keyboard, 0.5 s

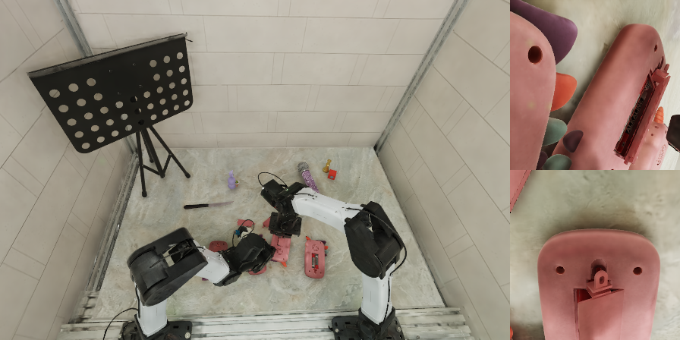R 122 845 396, 0 100 -1, 98 0 -21, 3. L 86 869 352, 64 60 48, 48 -80 36, 0. Camera 902, 2 78 63, 100 -3 0

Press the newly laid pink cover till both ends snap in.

R> f5 s1
